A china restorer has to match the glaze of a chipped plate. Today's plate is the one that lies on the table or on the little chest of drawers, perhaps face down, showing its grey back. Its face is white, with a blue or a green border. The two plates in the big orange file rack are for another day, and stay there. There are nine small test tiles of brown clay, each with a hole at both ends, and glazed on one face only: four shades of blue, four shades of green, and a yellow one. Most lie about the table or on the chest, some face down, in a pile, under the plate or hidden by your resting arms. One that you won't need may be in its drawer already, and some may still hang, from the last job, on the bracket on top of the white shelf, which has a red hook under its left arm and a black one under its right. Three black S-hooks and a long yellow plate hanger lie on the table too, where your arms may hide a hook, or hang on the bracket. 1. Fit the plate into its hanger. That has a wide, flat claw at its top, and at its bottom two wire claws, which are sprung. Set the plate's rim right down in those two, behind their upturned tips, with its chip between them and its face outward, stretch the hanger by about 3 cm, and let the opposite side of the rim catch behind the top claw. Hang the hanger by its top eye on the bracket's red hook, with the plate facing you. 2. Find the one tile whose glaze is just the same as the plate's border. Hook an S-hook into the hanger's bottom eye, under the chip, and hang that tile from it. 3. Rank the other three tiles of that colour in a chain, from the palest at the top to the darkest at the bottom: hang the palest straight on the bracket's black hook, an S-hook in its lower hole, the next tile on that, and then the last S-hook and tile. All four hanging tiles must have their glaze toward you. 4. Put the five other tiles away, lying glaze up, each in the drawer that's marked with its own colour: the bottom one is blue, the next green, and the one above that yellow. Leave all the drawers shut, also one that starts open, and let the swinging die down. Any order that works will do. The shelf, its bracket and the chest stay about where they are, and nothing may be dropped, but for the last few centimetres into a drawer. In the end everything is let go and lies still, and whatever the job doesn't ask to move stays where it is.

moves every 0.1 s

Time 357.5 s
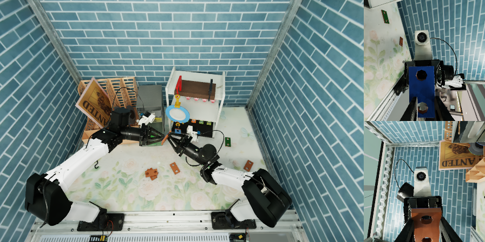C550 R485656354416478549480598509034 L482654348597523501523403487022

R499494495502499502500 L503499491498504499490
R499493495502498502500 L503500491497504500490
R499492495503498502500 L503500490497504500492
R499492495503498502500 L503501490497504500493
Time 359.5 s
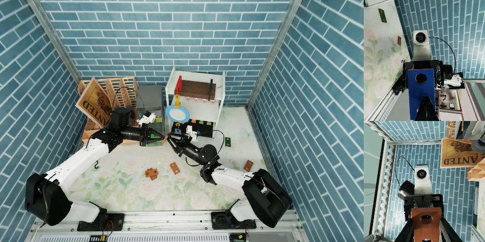C550 R484655352415477547479597511034 L483653347598522500521403486000

L502503493497503501500
L501503493497502501500
L501503493497503501500
L501503493497503501500
L501503493497503501500
L501503494498502501500
L501503494497502501500
L501503494497502501500
L501504492497503501540
L501505490497504501540
L490504491496504501539
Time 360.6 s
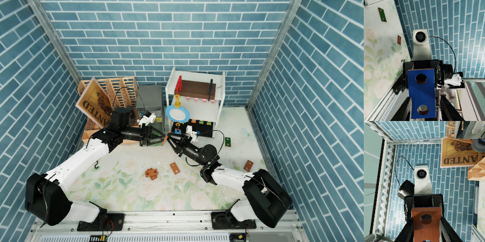C550 R484655352415476547479597510034 L483654346598522499522403487042

L482502491496504501516
L476499494497503501508
R500508503498502498500 L477494500
R502508505498503498500 L476492505502498500500
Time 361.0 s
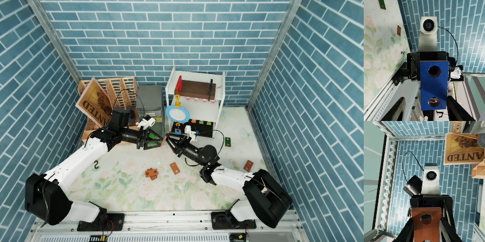C550 R483653350414474544477597512034 L480655342597523492522403490054

R502507506498503499500 L478490508503496500500
R501508504498502498500 L480486509504497498500
R501508503498501498500 L482483509506497498500
R500508503498500498500 L483483509506497497500
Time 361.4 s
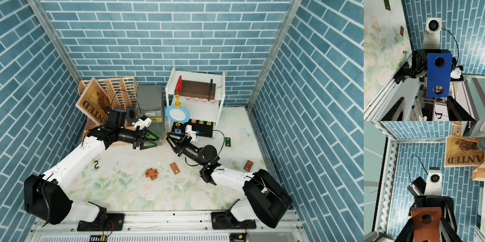C550 R484652351415473546477596512034 L476656343597524493523403492054

R500508502 L483483509506497498500
R499508501 L483484509505497498500
R498508500 L485483509506497498500
R498508500 L488486508505498497500
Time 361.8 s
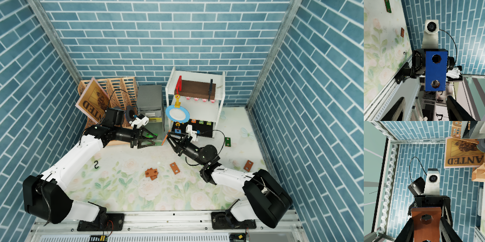C550 R484652352416474547477596513034 L473654344597524494523403492054

R498508500 L490487507505498498500
R498507500 L491487507505498498500
R499506500 L491487507505498498500
R499505500 L491486508505497497500
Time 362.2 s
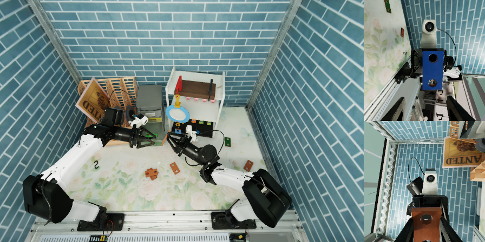C550 R484653352415475547478597512034 L473654344597524494523403491054

R499503499 L493488506504498498500
L496492503503499498500
L498493501503500499500
L499497500
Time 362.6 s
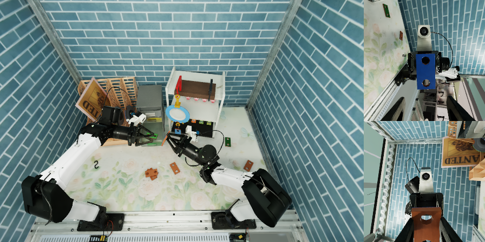C550 R484654352415476547478597511034 L471652346597522496522403489054

L499498499
L500499499
hold
L510499501501494500500
L520499503502489499500
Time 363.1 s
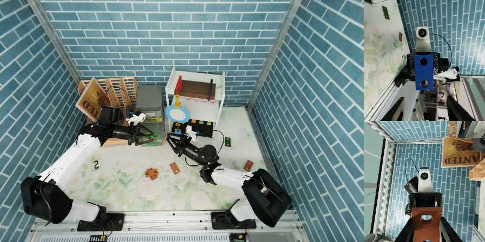C550 R484654352415476547478597511034 L472651346598522498521403488054

L519501503502489500500
L521502506501490500500
L518505510500491500500
L518511507498492501500
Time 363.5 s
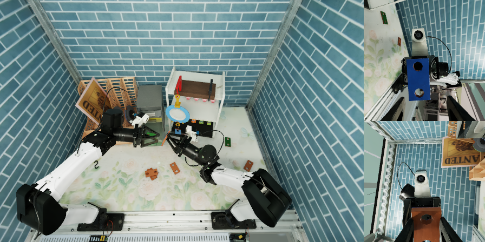C550 R484654352415476547478597511034 L478651345598521504521403487054

L513510505499493501500
L511507505500494501500
L510507504500496501500
L511508502499497501500
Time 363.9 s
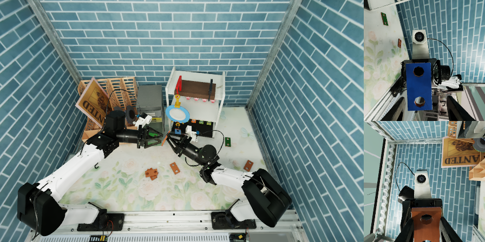C550 R484654352415476547478597511034 L481652345598521506522403488054

L511510502
L511512502498498502500
L510513503498498502500
L509512502
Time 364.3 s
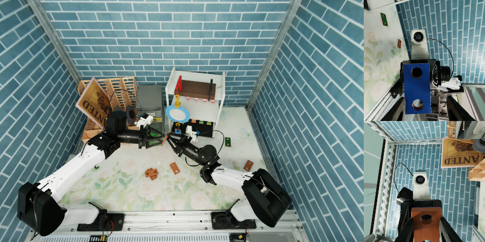C550 R484655352415476547478597511034 L482652345597521507522403488054

L508512502
L508512501
L507512501
L507512501
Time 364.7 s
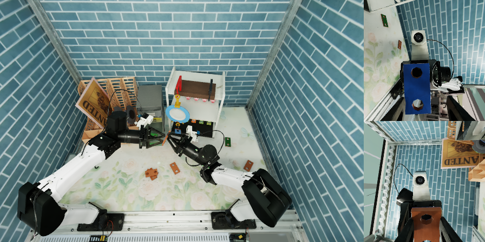C550 R485655353416476548479597511034 L483652345597521508522403487054

L507511501
R499497498 L505510500497500501495
R498495497 L504508498498501501495
R497494496 L503506496498501501490
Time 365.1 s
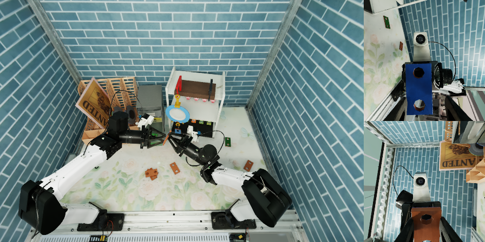C550 R485656354416478550480597510034 L483654346597522510523403488050

R497494495502498501500 L504504496498502500490
R497494495502498501500 L504503495498502500490
R497494495502498501500 L504501494499503500490
R496495494502497501500 L504500494499503500490
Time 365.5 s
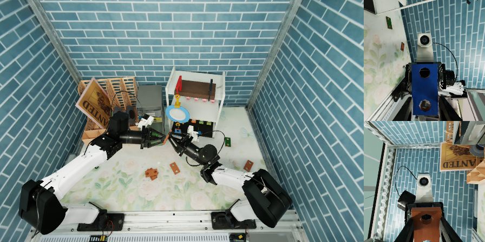C550 R486655354417477550479597510034 L483655347597523511524403490034

R495496494502497501500 L504499493499504499490
R495496494502497501500 L504499493499504499490
R495496494502497500500 L504499493499504499490
R495496495501497500500 L503500492499504500490
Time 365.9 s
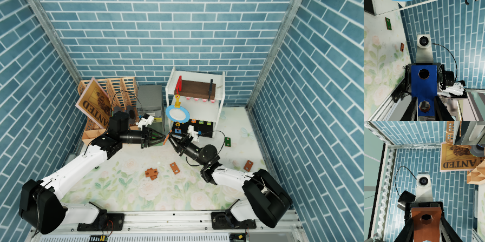C550 R486655354417477550479597510034 L484655347597522511523403489023

R495496495501497501500 L503501492498504500490
R495496495501497501500 L503500492499504500490
R495497496 L503500492499504500493
R495498496 L503500492499504500494
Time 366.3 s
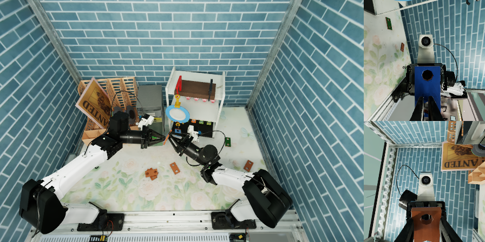C550 R486654353417476550478597512034 L484655347597523511524403490006

R495499496 L503499492499504500495
R495500496 L503499492499504500500
R495501497 L503498492499504499500
R495501497 L503498492499504499500
R495501497 L503498492499504499500
R495501497 L502498492499504499500
R495501497 L502498492499504499500
R495501497 L502498492499504499500
R495501497 L502498492499504499500
R495501497 L502498492499504499500
R495501497 L502498492499504499500
R495501497 L502498492499504499500
R495501497 L502498492499504499500
R495501497 L503498492499504499500
R495501497 L502498492499504499500
R495501497 L502498492499504499500
R495501497 L502498492499504499500
R495501497 L502498492499504499500
R495501497 L499498492500504499500
R495501497 L496497492499504500500
R495501497 L493497492500504500500
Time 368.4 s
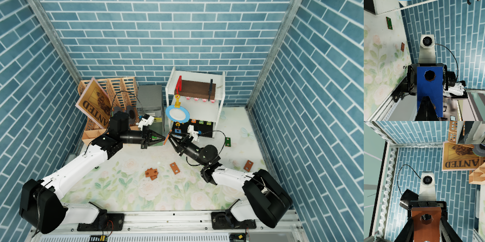C550 R486654353417475549478597512034 L484655347597523511524403490000

R495501497 L490496492499504500500
R496500498 L489495492500503499500
R497499499 L489494494500502499540
R499498500 L489492496501501499540
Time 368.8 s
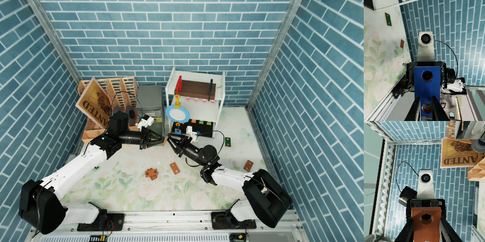C550 R484655352415477547479597510034 L483655345597523507523403490028

R500497502 L490494498501500500537
R503496504 L490495501501499500515
R504497505 L491493503502497500508
R503498505 L491493505503497500500
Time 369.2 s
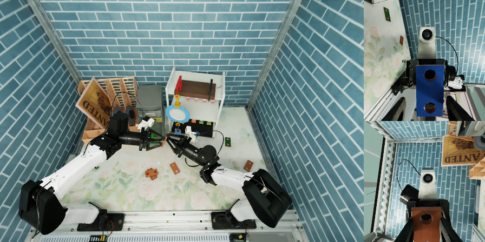C550 R483654351414476546478597511034 L482656344597523504523403491053

R502500503 L491492506503497500500
R502500503 L491492506503497500500
R502500502 L492491505503497499500
R501500502 L494490504503497499500
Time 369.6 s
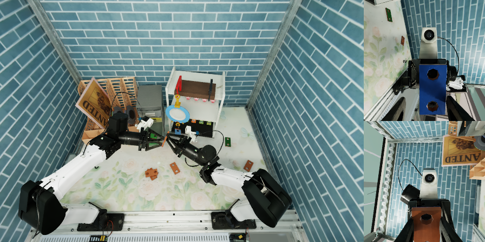C550 R483654351415476546478597511034 L481656344597523505524403492053

R501501502 L496491503503498499500
R501501502 L498493502
R501500502 L499498502
hold
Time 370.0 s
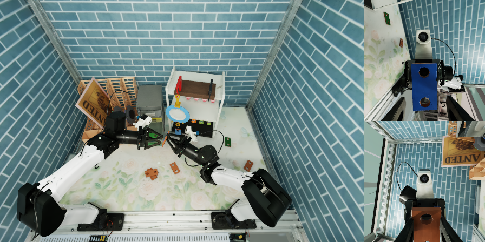C550 R484654351415476546478597511034 L481653345597522507523403489053

hold
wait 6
L504502500
L508502500
L510502500
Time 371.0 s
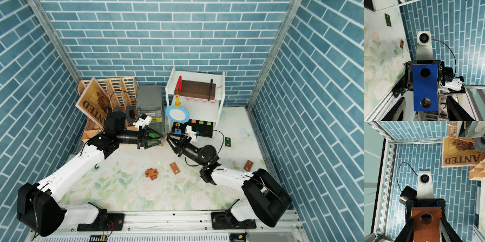C550 R484654352415475547478597511034 L481654345597523508523403489053

L510502499
L510504499
L510506499
L511507498
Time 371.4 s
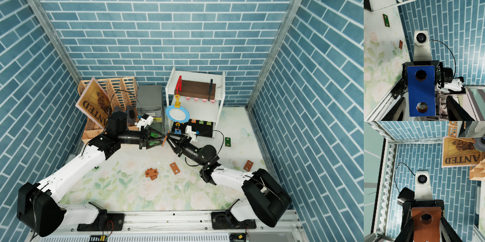C550 R484654352415475547478597511034 L483653345597522509523403488053

L511508498
L508508500
L506508501
L504508501
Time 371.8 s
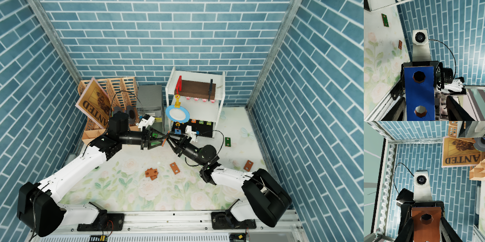C550 R484654352415475547478597511034 L484653344597522509523403488053

L504508500
L504509500497501500500
L504509500497501500500
L504508500
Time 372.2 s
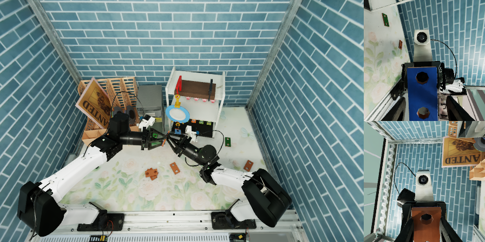C550 R484654352415475547478597511034 L485654345597522509523403489053

L503505500
L502502500
hold
hold
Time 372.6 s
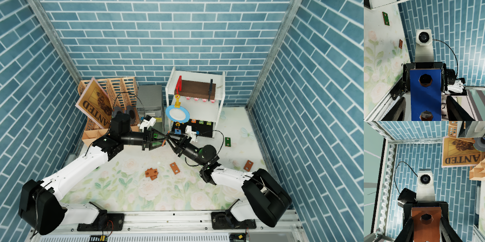C550 R484654352415476547478597511034 L485655345597522508523403490053

hold
hold
L500500499500501500495
L500500499500501500495
L500500499500501500490
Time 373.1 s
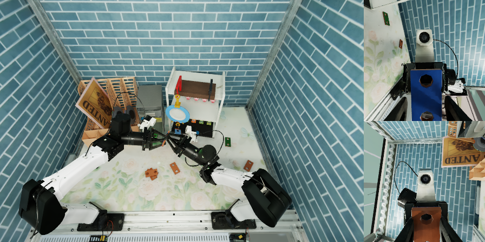C550 R484654352415476547478597511034 L485655345597522508523403490048

L499499499500501500490
L499499499500501500490
L499499499500500500490
L499500500500500501490
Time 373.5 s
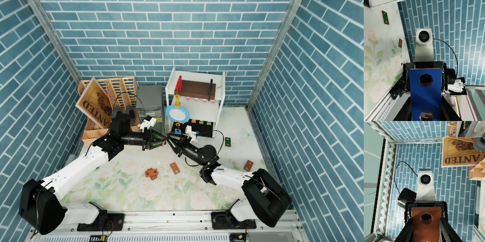C550 R484654352415476547478597511034 L486655344597522507522403490034

L499500500500500501490
L499500500500500501495
L499500500500500501495
L499500500500500501495
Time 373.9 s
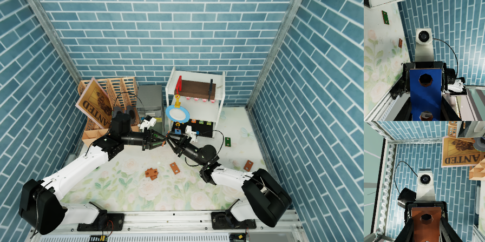C550 R484654352415476547478597511034 L486655344597522507523403490034

L499500500500500500505
hold
hold
R501501500500500500518
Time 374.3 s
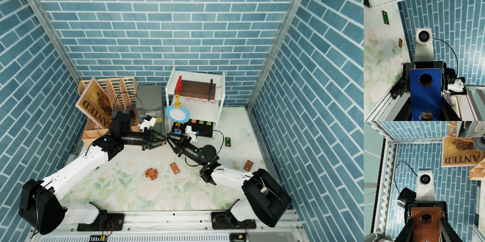C550 R484654352415476546478597511037 L485655344597522507523403490034

R500500500500500500518
R500500500500500500512
L501497501
L501497501
L501497501
L501497501
